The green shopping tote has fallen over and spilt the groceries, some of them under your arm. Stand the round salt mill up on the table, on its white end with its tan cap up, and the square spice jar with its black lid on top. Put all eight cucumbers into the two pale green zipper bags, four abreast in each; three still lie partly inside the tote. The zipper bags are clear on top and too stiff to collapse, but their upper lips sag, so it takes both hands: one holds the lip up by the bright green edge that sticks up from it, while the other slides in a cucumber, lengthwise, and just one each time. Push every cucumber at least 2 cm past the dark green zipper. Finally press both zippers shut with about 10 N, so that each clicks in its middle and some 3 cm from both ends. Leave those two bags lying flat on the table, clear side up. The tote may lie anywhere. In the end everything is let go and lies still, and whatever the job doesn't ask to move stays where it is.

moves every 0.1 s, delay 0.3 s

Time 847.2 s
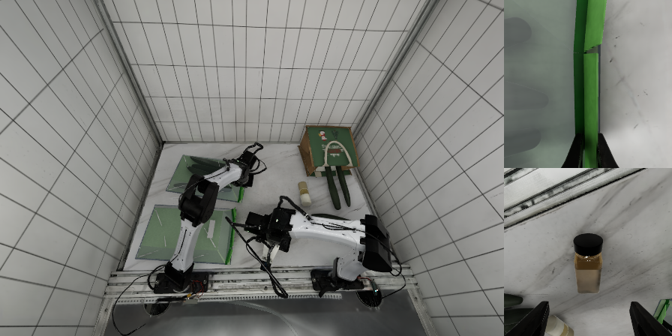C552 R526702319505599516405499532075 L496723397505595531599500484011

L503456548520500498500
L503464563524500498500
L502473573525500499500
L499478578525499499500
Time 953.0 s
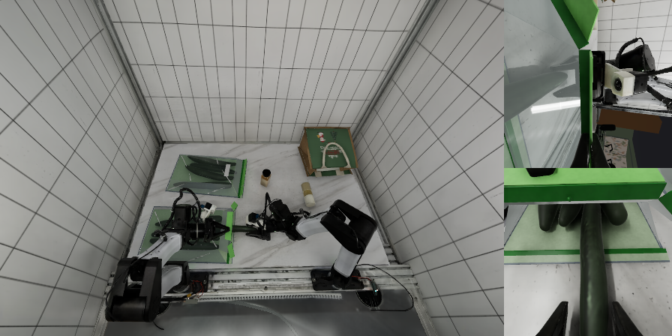C552 R504721336413549503505502600040 L484701329596523513523403499001

R502495508503503502500
R502497507503503501500
R503499507502503500500
R504500506501503500500
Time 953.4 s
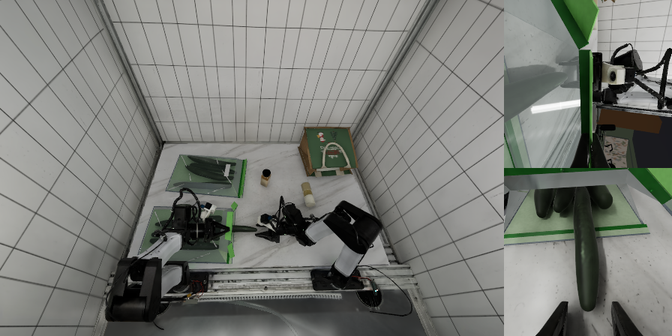C552 R512722336412546509511502599040 L484701329596523513523403499001

R504501505501503499500
R503501504
R502501503
R501501502
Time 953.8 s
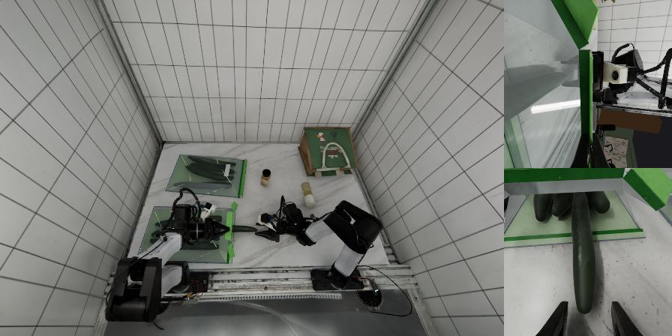C552 R512721337411544510511501599040 L484701329596523513523403499001

R501502502
R501502501
hold
hold
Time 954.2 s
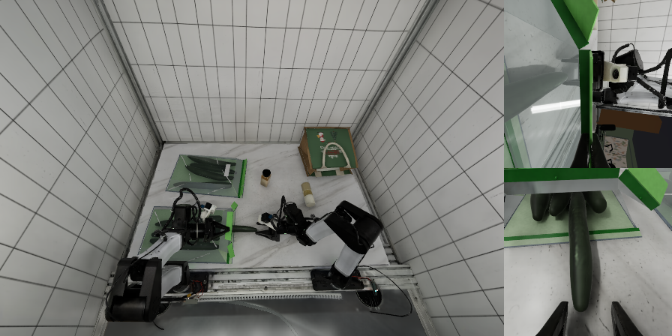C552 R512721338411545511513500599040 L484701329596523513523403499001

hold
R496502500500503499500
R492503501500507498500
R488503499499505498500
R484502495499502499500
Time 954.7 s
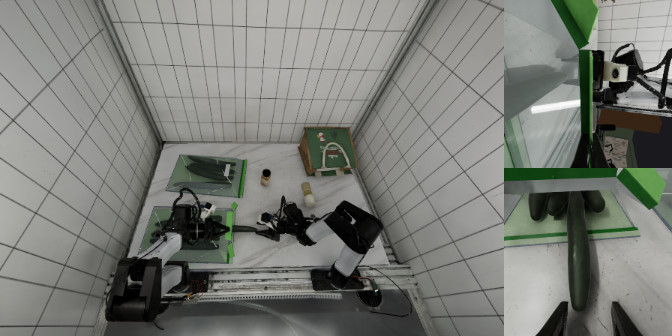C552 R512721339412545512514500599040 L484701329596523513523403499001

R488500496499499500500
R490499497500498501500
R492500499
R493501499
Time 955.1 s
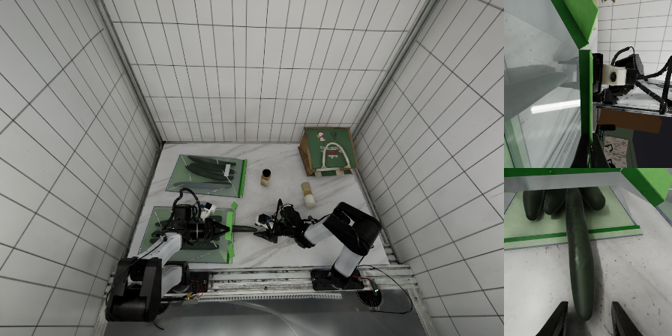C552 R510722337413547515517500599040 L484701329596523513523403499001

R494501499
R494501500
R494501500499499501471
R494500500499499501471
R495499500500499501485
R497499499500499501494
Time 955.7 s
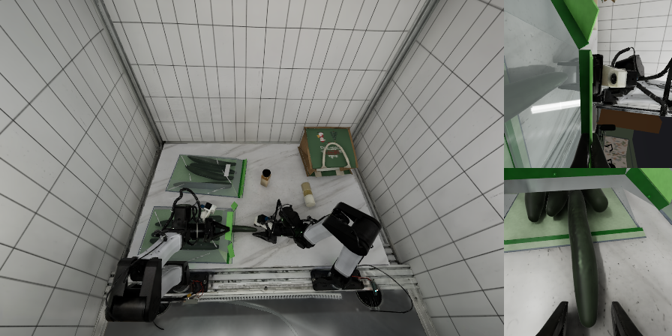C552 R509722337413547515516500599034 L484701329596523513523403499001

R498498499500499501494
R499498499500499501494
R499498499500499501504
R499498499
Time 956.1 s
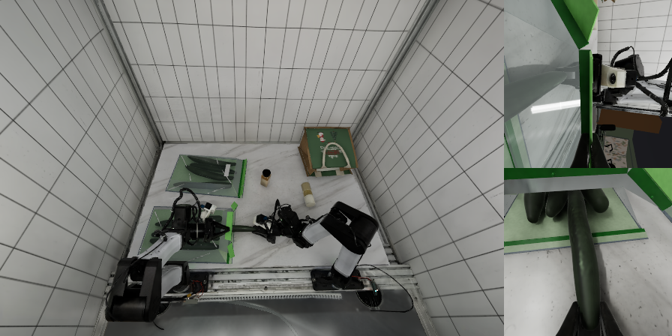C552 R508722337413547514516500599018 L484701329596523513523403499001

R499498499
R499498499
R499498499
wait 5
R486490506502502506500
R473481512504504512500
R455477514505504518500
R444472515507504522500
R438472515507505522500
R438473515507505522500
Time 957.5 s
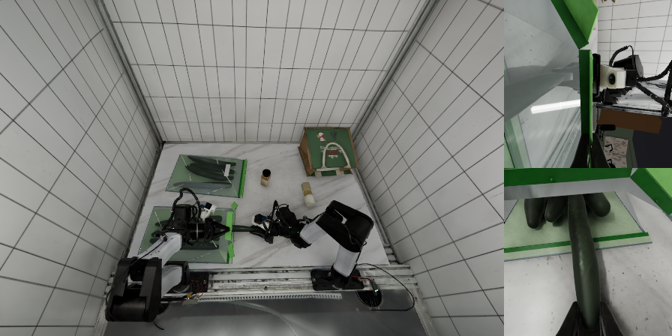C552 R504723337411544513516502599018 L484701329596523513523403499001

R439479515506505518500
R441487515505505514500
R452489512504504510500
R462492509503504507500
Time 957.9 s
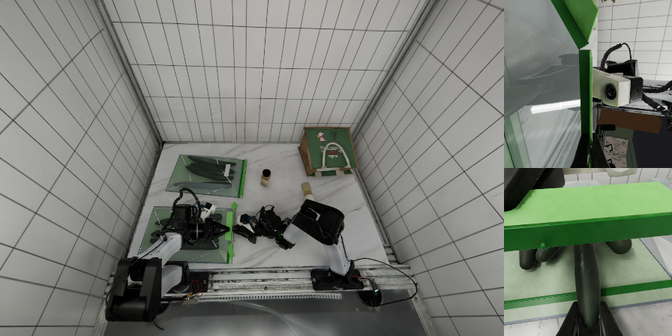C552 R484722337405530512514503599018 L484701329596523513523403499001

R480493507502504504500
R491494505502503503500
R495498504502503501500
R497500504502504501500
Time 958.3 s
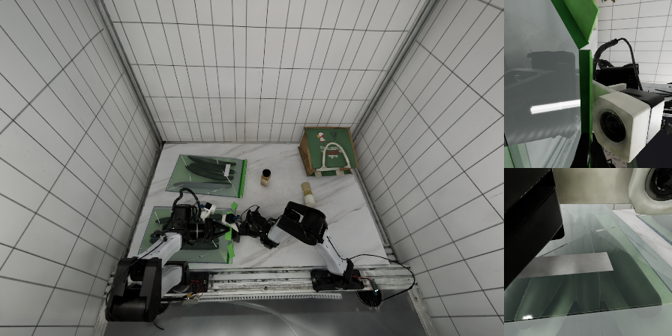C552 R469720338403520511511502599018 L484701329596523513524403500001

R497500504502504500500
R497500504502504500500
R497500504502504500514
R497500504502504500510
R498501504501503500506
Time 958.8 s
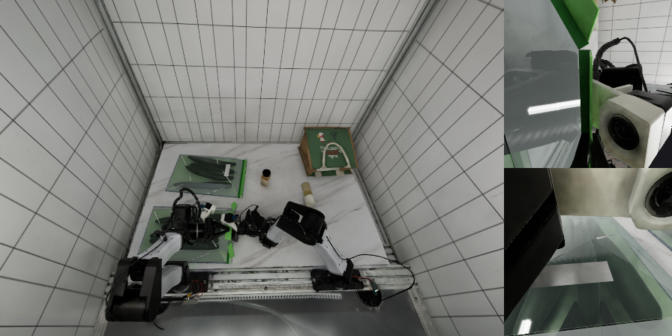C552 R467719338402519510511501599018 L484701329596523513524403500001

R498501503
R498501503
R498501503
R498501502
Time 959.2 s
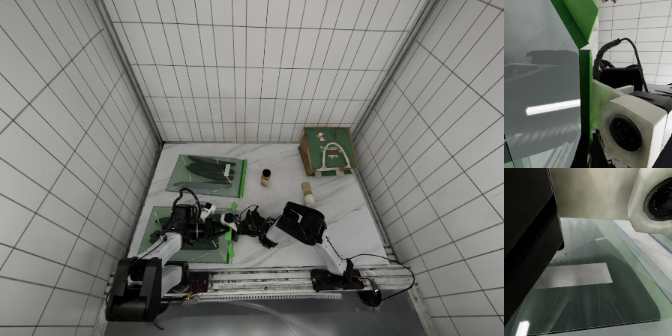C552 R467719339402518511512500599029 L484701329596523514524403500001

R498501502
R498502502
R498501503
R511495498502499502500 L500500500500500499508
R523489493504496504500
R549488491504495504500 L499505500498499502500
R570489492503496502500 L497511500497497505500
R582492499497499496500 L496518499495496515500
R583496501493501492500 L495525500493495524500
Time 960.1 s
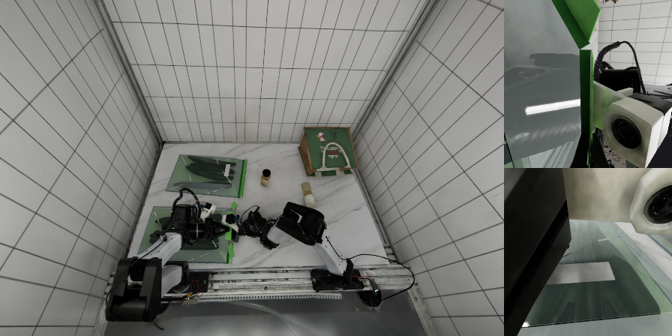C552 R470719336402516509510500600029 L484701329596523514524403501001

R580490506488510486500 L493530501494493536500
R578487511482518481500 L490532502495492544500
R570486515479523477509 L487531503497492548500
R566495519475526474509 L485529505499491549500
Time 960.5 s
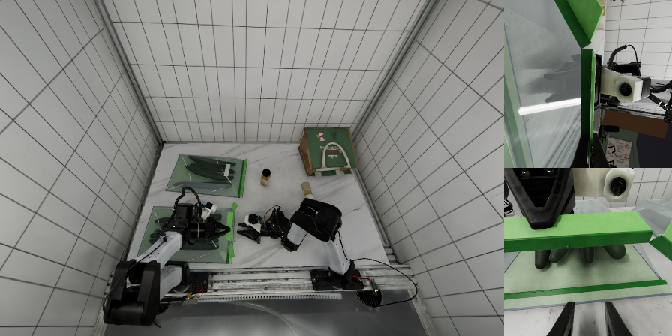C552 R494717337403521511512504599029 L485702329594532513532405502002

R565521518468527469520 L483527505500491549500
R564536517464528466515 L481525506502492548500
R564538515464528466518 L479523506502492547500
R565532512465528468511 L477521506503493547500
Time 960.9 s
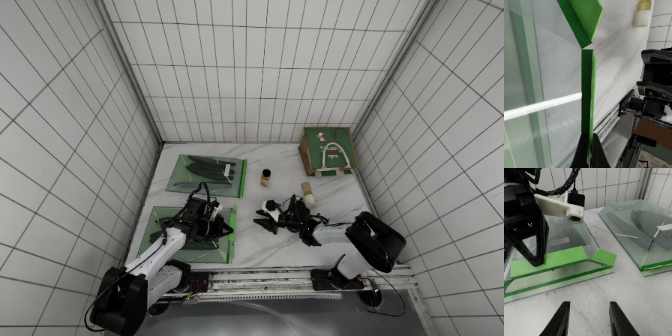C552 R511700344409530528532508594040 L487706329575565513565424502002

R567526511468528470511 L476520506504494547500
R567520510470528472506 L476518505505495546500
R567518508471527472500 L479518506506497543500
R566519506471527472500 L484518507506500540500
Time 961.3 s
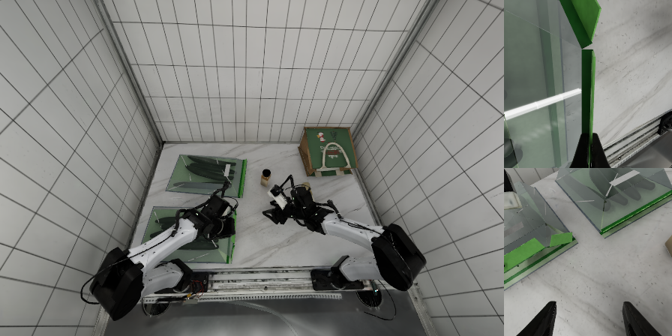C552 R524701355429559538558519579063 L488710329544589513590456501002

R567521504469526472500 L487519506505502526500
R569521501469526472500 L491519505503504512500
R570517500469525472500 L492512503502503504500
R570513498469525471500 L491509501501502503500
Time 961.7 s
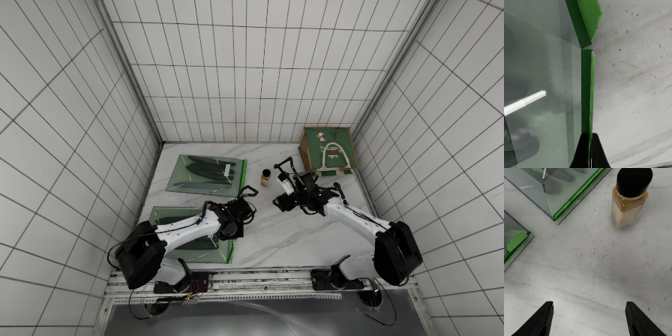C552 R538699365454579541580517558067 L488716329507599514600493501002

R570510496468524471500 L494506500501503503500
R570508493467524471500 L494506500501503503500
R568506494467523472500 L494506500501503503500
R566504495468522473500 L494506500501503503500
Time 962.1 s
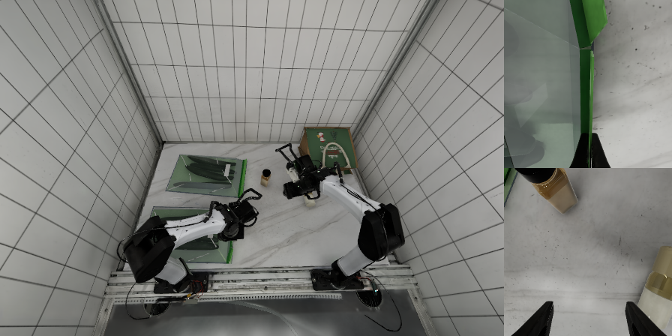C552 R552700375482593530594507534067 L486719329502599514600498500002

R550505498475517481500 L494506500501503503500
R536506499481512489500 L494506500501503503500
R525504486485507493500 L495505501501503503500
R519503480487504495500 L496503501501502502500
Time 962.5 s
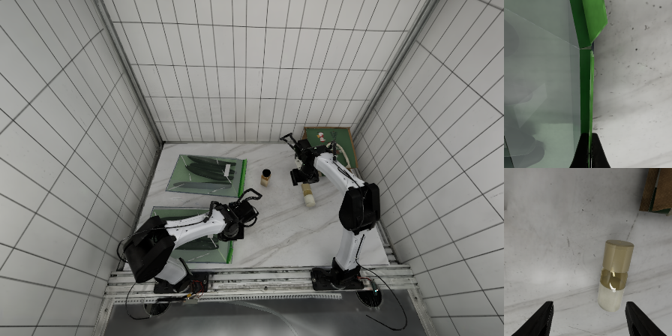C552 R565700387507599514599492514067 L486719329502599514600498500002

R518503475488503495500 L497502501
R517502476488503495500 L497501501
R516502478489503495500
R516502478490503495500
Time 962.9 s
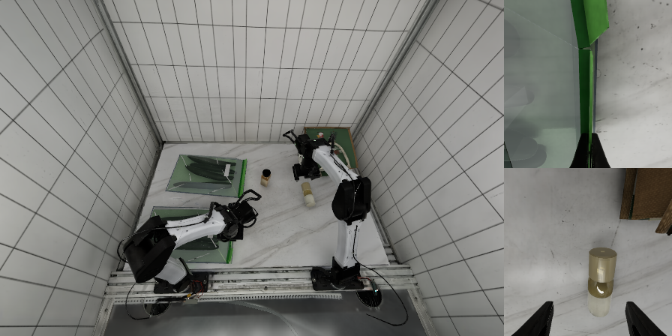C552 R569701391511599508599488509067 L485720329501599514600499499001

R515503481491503496500
R511503484492502497500
R507504486493501498500
R503503490495500499500
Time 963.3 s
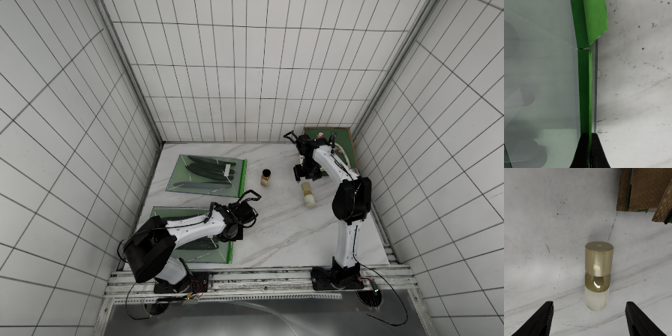C552 R571700389513599504599486508067 L485720329501599514600499499001

R501503494
R500503497
R499503499
R499502500
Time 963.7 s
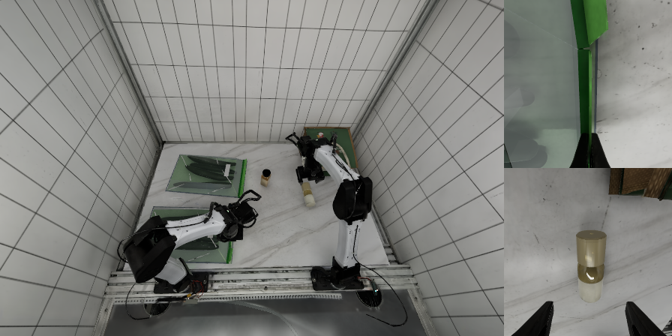C552 R573700386515599499599485507067 L485720329501599514600499499001

hold
hold
hold
hold
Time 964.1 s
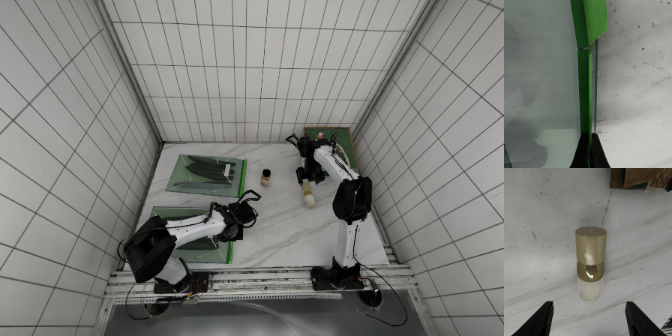C552 R573701385516599498599485508067 L485720329501599514600499499001

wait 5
L499502500
L498505500
L498506500
L499506501
L501504501
L502504500
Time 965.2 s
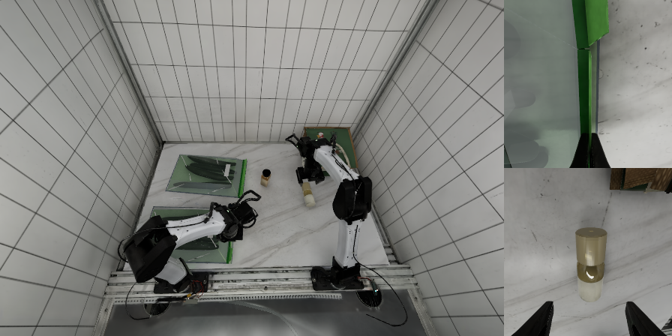C552 R573701385515599498599485507067 L485721329500599514600500498001

L499506498498500500500
L497509495497500501500
L492513490495500503500
L487518485492500506500
L487518484492500506500
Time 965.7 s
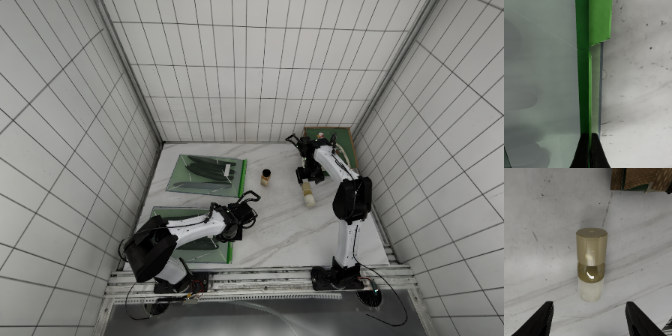C552 R573701385515599498599485507067 L484721329499599514600501498001

L486518482491500506500
L486518483491500506500
L486518483491500506500
L486518483491500506500
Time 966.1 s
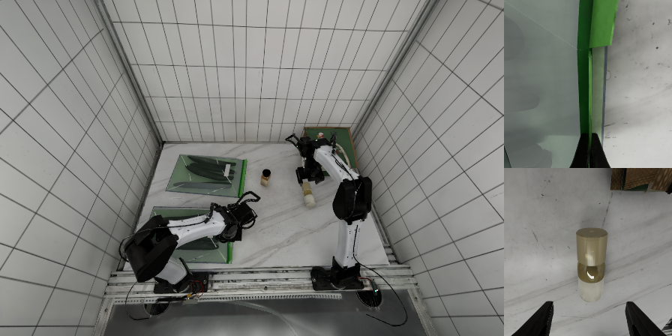C552 R573701385515599498599485507067 L483722329498599514600502498001

L487518483491500506500
L486518483491500506500
L487518483491500506500
L487518483491500506500
L487517483491500506500
L487517483491500506500
L487517483491500506500
L486517483491500506500
L487517483491500506500
L495508491495500501490
L503499500500501496498
L497500497499500499517
L492500494497500501517
L488487493497500504516
L486473495498500505500
L490453509505500504506
L497439525512501501505
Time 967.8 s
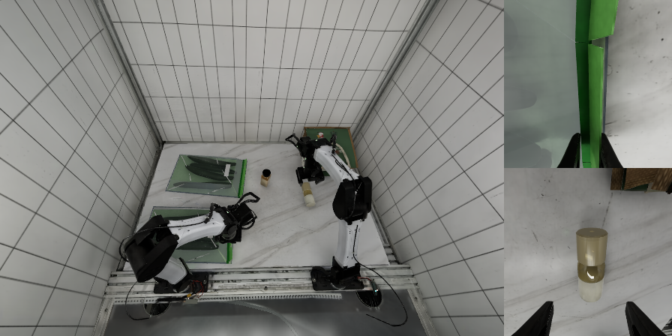C552 R573701385515599498599485507067 L483722327499599512600502497017

L508447558524501496500
L514460582532501492500
L509477588532499494494
L509483589532498494494
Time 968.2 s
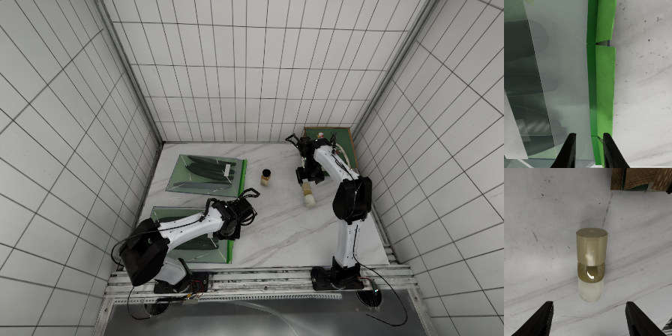C552 R573701385515599498599485507067 L482711330496599514600505494024

L509496561521498495477
L508506535512497494480
L508505518507498495494
L506501513506497496500
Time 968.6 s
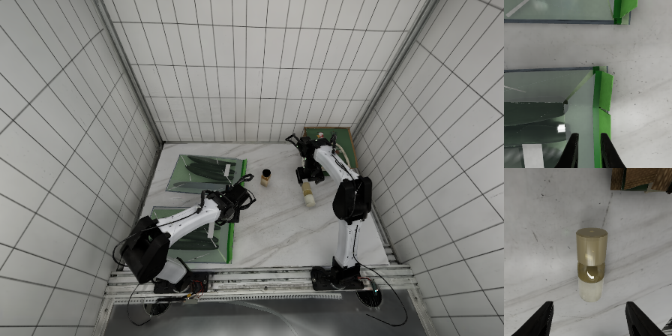C552 R573701385515599498599485507067 L481708349497594534600505496012

L507494514506498495500
L507492515507497495500
L507492514507497495500
L507492513506497495500
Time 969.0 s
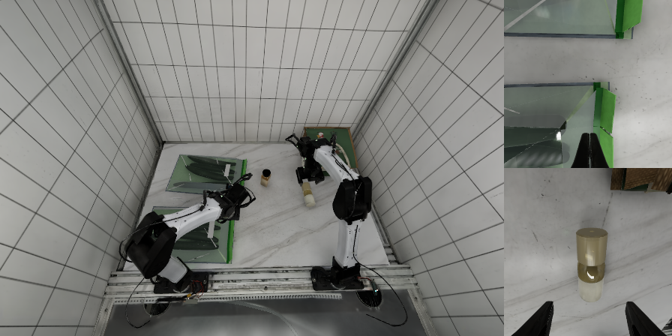C552 R573701385515599498599485507067 L481712352497593536600505496000

L505493512506498496500
L503494509504498497500
L502495506503498498500
L501496503
